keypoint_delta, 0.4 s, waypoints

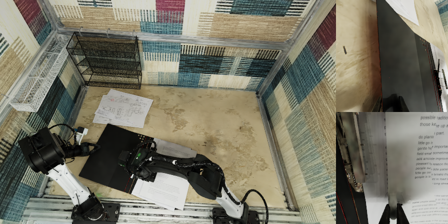R -77 931 274, 1 100 8, 95 1 -31, 8. L -346 943 422, 77 49 42, 62 -73 -28, 18. Camera 967, 2 82 57, 100 -3 0

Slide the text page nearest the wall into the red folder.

R499503501515500499499499504 L500500500497503501503497499
